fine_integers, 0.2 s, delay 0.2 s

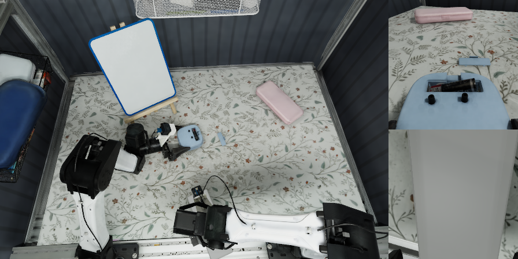R 78 -25 50, 13 3 -99, 34 -94 2, 88. L 387 51 37, 28 -94 -18, -96 -28 1, 87. Camera 19 10 836, 45 0 -89, -5 -100 -2
7804,-2513,4995,-30821,-5432,-2085,8811,38679,5134,3726,15726,-11690,12985,8746

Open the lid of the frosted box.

8066,-2606,2986,-30813,-5301,-1927,8856,38167,5069,3418,15736,-11709,12814,7726
